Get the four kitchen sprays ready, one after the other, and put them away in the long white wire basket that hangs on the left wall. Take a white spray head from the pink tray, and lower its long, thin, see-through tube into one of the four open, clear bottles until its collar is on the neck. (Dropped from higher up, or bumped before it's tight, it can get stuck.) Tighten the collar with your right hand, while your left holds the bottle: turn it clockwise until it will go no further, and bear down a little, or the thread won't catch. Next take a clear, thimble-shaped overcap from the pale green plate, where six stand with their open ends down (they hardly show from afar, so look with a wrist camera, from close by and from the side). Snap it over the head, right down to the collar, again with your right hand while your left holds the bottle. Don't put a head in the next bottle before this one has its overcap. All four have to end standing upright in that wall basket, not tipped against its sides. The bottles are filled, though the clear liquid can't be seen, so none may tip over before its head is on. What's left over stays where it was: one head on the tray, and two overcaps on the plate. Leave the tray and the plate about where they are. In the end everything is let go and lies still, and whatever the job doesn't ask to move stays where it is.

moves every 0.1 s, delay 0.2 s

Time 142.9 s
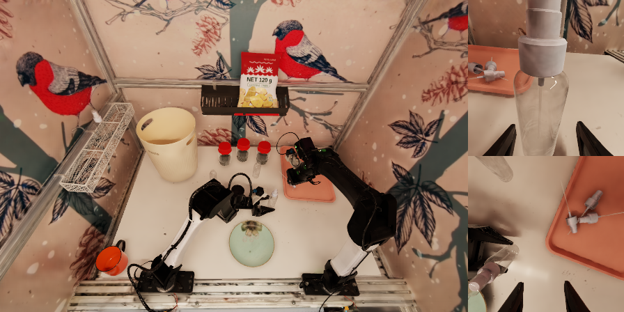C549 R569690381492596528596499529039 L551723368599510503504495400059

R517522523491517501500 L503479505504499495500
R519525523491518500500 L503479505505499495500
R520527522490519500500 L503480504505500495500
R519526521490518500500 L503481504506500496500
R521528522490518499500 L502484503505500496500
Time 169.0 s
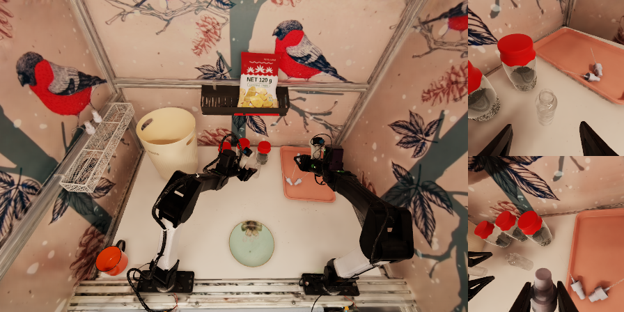C549 R574676401460548578589540522025 L526699407572543554560498420066

R474462482525475507490
R475462480525475506490
R476464479525475505490 L504510503504500494500
R477464478525476504490 L508520505508500488500
R477466476526476502490 L511529507512500483500
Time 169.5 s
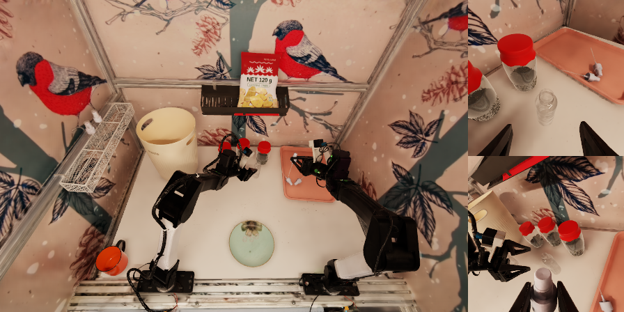C549 R567668393435526572574542552025 L526699407572543554561498420066

R477468475525476502490 L513532505514501480500
R478469474525475501490 L515519506516502479500
R479471473525475500490 L516503507518502478500
R484479480520482499490 L512485504516502482500
R486485481518483499490 L512477506515501484500
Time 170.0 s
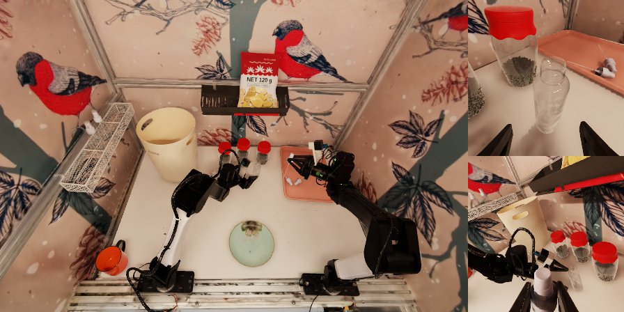C549 R559658384417506555554530578025 L530719410576528558561496421066

R487489483515485498490 L512475506514501486500
R487490484515485498490 L512482507512501488500
R490494489511489499490 L507492503507501492500
R490495491510490499490 L504497501504501494500
R491497493509491499490 L503495502504500495500
